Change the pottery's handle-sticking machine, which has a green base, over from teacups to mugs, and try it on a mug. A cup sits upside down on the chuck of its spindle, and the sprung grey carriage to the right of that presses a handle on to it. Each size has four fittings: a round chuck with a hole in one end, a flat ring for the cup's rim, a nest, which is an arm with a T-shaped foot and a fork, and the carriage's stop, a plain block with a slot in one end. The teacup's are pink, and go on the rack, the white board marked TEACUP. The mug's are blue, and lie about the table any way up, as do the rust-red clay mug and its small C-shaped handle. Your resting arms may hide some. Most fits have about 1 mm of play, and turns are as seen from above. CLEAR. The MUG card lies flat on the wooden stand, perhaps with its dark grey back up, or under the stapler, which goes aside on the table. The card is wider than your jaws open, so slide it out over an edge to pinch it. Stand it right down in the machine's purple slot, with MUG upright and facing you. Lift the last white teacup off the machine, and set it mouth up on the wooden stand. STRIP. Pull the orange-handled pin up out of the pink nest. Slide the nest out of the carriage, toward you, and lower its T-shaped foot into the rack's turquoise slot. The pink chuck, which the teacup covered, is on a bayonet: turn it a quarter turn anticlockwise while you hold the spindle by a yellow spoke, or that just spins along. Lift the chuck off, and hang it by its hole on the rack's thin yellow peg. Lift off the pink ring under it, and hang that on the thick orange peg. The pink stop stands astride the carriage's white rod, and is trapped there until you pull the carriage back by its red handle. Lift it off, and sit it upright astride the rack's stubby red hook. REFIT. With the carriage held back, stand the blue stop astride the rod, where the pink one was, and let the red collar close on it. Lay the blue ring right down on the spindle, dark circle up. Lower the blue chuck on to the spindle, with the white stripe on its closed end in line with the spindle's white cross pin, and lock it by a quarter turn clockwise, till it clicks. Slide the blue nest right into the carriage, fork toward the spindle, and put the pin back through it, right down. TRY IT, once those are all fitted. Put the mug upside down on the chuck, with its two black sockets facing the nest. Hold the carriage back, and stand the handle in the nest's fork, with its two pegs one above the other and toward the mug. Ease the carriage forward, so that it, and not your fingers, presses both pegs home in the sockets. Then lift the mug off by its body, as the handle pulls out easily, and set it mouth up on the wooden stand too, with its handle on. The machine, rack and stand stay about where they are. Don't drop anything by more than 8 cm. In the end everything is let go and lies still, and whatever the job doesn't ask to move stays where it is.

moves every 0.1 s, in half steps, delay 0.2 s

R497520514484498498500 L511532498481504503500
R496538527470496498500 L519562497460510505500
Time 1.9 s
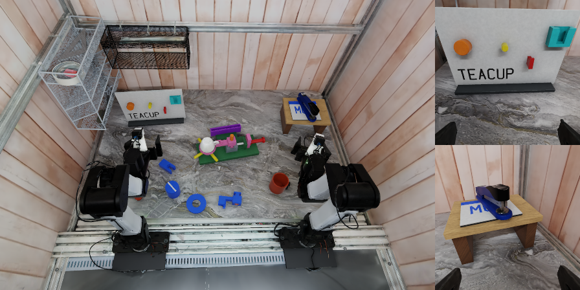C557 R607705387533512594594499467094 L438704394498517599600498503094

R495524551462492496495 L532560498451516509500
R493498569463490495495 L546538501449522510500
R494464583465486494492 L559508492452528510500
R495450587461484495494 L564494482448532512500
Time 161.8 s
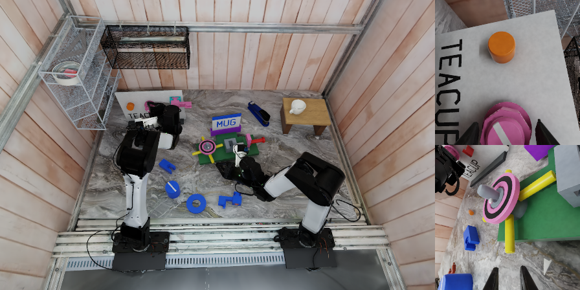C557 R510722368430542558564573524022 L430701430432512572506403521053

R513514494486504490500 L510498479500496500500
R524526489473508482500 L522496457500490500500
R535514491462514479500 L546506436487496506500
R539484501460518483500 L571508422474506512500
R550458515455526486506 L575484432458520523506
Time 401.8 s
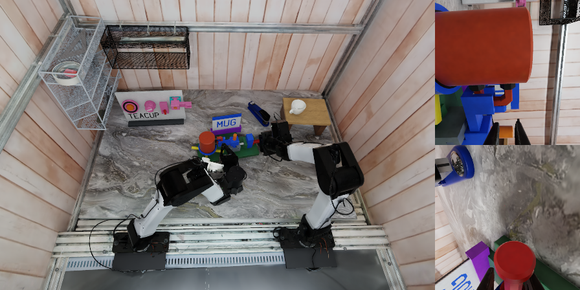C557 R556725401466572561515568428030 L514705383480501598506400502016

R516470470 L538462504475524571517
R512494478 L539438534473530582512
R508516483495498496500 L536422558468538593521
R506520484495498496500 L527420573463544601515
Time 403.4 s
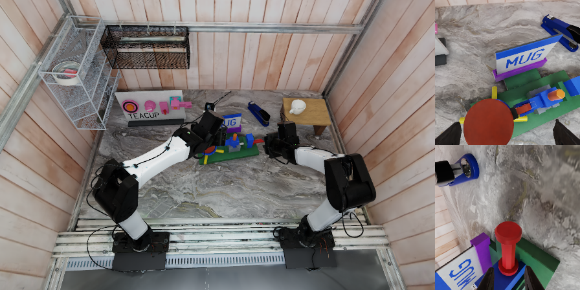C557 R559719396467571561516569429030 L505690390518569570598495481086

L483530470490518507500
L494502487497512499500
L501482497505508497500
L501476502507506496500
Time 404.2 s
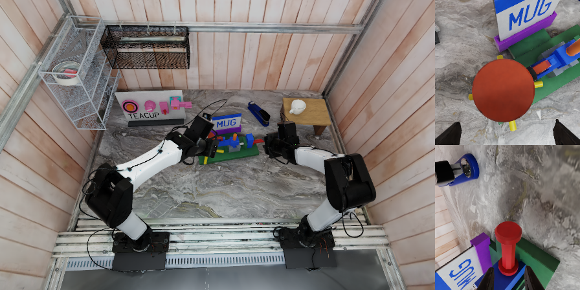C557 R559719396467571561516569429030 L499699383520579558595500467086

L503496501
hold
hold
hold
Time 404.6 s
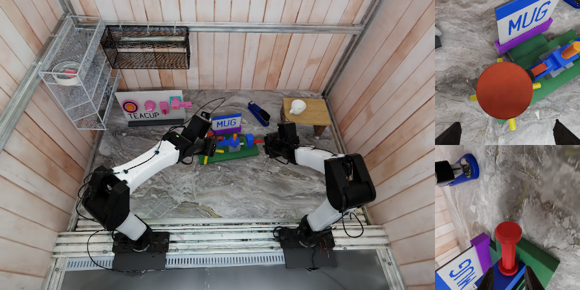C557 R559719396467571561516569429030 L499697382522578559594499467086

hold
hold
hold
L502512513499498503500
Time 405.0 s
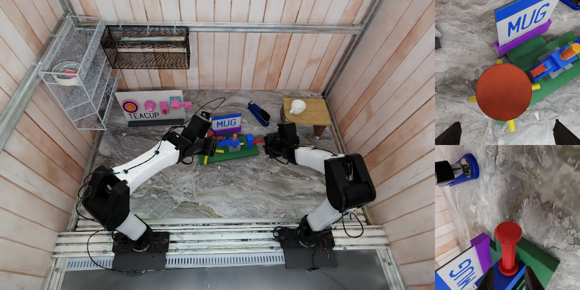C557 R559719396467571562516569429030 L499697383522577560594498467086

L505522526501496504500
L509534535501494504500
L508542541501494504500
L505530537502494503500
L503520534504496502500
L504516531
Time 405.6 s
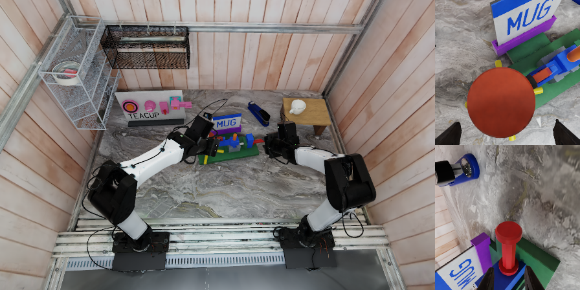C557 R559719396467571562516569429030 L500703386521578558595499468086

L503516529
L503520527
L502518525
L504516524
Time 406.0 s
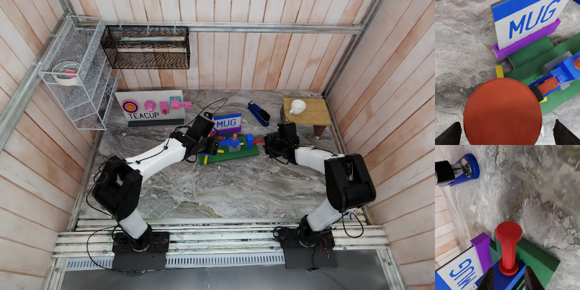C557 R559719396467571562516569429030 L501704388521578559595499468086

L503514522
L504514521
L502510518
L501506516
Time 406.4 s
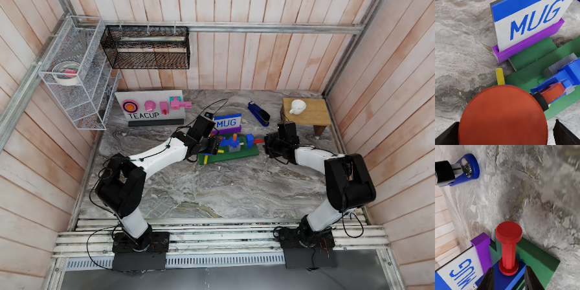C557 R559719396467571562516569429030 L501707390521578560595499468086

L500504514
L502504513
L500504512
L500504512
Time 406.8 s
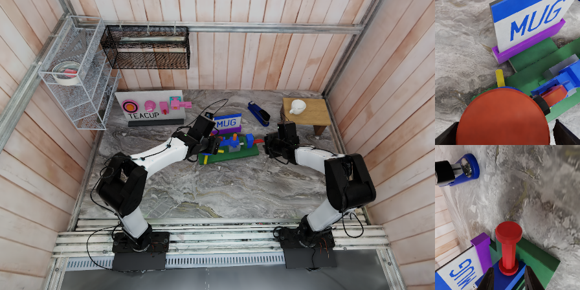C557 R559719396467571562516569429030 L502707391521577560595499468086

L500502512
L499498510
L499496506
hold
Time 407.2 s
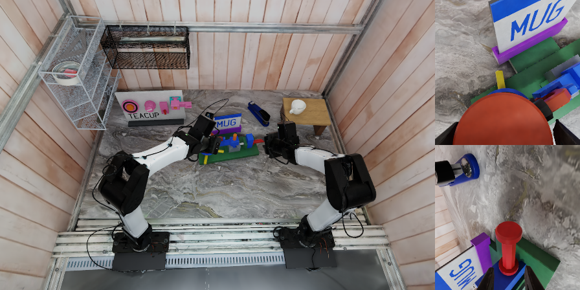C557 R559719396467571562516569429030 L502708392520578559595500468086

hold
hold
L500500500500500500495
L500500500500500500495
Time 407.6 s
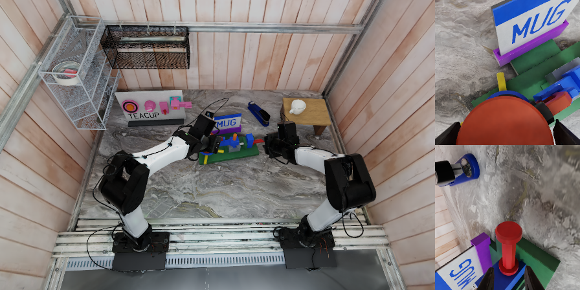C557 R559719396467571562516569429030 L502708392519578560595500469086

L500500500500500500490
L500500500500500500490
L500500500500500500490
L500500500500500500490
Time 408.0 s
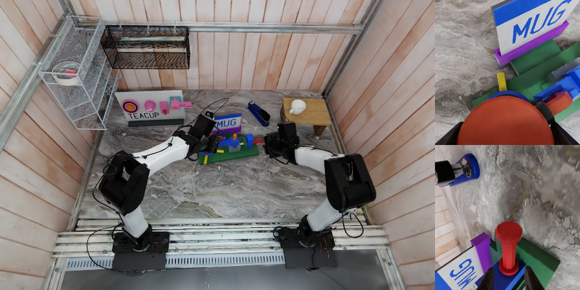C557 R559719396467571562516569429030 L502708392519578560595500469076

L500500500500500500490
L500500500500500500490
L502500499499500498490
L502498499499500498495
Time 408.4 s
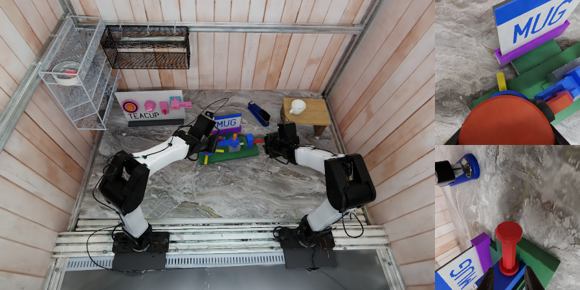C557 R559719396467571562516569429030 L501708392519578560595501469066

L502500499499500498495
L502500499499500498495
L502500499499500498505
hold
